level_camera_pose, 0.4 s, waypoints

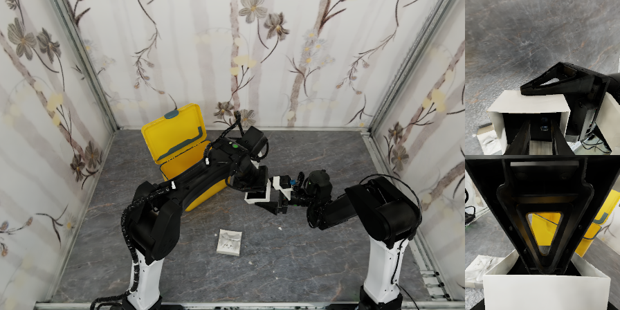R 99 756 473, -99 8 15, 14 -16 98, 68. L 95 722 469, 44 89 11, 89 -41 -19, 23. Camera 879, 1 77 64, 100 -1 0
R525689368401508515514484598068 L524680367544589511589459481023

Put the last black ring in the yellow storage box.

R525689368401508515513484598065 L524681367544589510589459481017
